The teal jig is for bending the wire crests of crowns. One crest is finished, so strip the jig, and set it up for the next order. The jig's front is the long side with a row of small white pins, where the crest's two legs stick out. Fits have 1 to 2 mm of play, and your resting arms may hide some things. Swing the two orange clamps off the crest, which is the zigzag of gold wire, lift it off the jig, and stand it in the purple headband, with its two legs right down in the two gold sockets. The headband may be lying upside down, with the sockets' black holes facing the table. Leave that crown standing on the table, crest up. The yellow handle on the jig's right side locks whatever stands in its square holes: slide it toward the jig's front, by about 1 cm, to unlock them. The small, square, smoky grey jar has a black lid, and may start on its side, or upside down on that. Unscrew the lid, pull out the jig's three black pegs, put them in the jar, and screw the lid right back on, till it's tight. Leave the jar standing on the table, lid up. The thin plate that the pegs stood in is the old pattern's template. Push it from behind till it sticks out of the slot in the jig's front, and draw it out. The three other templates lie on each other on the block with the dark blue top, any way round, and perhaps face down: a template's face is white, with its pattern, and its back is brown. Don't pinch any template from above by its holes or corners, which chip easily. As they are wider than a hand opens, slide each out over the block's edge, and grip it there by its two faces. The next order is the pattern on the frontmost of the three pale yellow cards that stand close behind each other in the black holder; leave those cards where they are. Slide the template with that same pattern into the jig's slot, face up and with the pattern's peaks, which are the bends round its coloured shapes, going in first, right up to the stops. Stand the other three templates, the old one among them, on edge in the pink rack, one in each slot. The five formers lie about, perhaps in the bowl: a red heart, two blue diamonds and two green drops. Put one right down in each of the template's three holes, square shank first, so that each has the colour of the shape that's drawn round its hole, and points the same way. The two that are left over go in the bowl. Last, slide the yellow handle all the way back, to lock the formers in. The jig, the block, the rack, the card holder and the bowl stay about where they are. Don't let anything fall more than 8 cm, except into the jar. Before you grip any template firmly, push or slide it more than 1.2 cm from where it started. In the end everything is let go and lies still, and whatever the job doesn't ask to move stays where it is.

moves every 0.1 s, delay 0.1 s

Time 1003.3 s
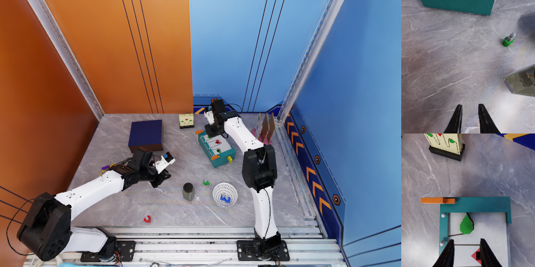C549 R516683418478587545589499546030 L465692356549580535557501418019

R499509499 L472504454486493518500
R499508499 L475502459488493516500
R499508499 L473501457487492517500
R499508499 L472501455486492519500
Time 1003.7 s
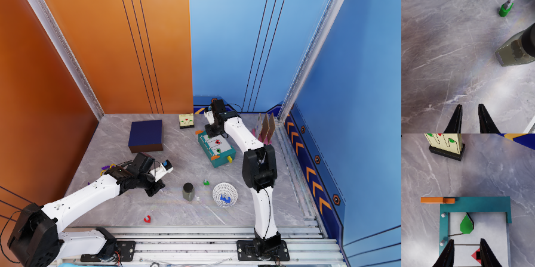C549 R516684418478587545589499546030 L459693346535589528561502420019

R500508500 L474500459487492517500
R500508500 L472500456487492518500
R500508500 L469501453486491519500
R499507500 L472500457488492517500
